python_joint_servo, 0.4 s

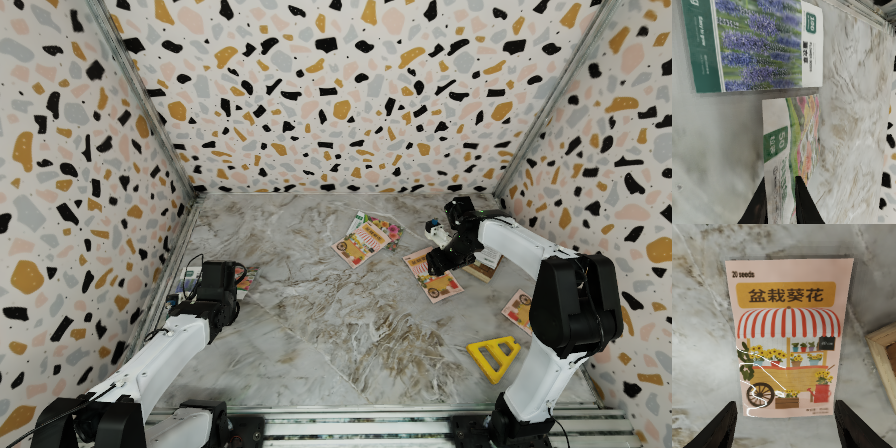R joints 6 110 81 -52 -3 -15, 386 -255 73, 15 6 -99, 37 -93 0, 70. L joints -4 69 32 -18 -19 -92, 295 339 87, 57 28 -77, 81 -1 59, 17. Camera -55 61 795, 64 -2 -77, -1 -100 1
right.servo_j([0.100, 1.922, 1.412, -0.914, -0.044, -0.261])
right.gripper.move(0.070)
left.servo_j([-0.069, 1.207, 0.561, -0.308, -0.327, -1.609])
left.gripper.move(0.017)

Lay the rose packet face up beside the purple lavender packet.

left.servo_j([-0.070, 1.286, 0.340, 0.007, -0.385, -1.628])
left.gripper.move(0.034)
